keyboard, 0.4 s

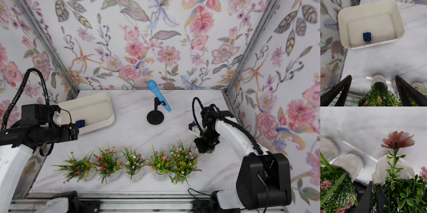R 201 684 290, -11 99 -10, 86 15 49, 9. L -413 567 316, -12 85 52, 98 2 20, 93. Camera 794, 0 77 64, 100 0 0

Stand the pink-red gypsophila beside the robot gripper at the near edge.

R> x9
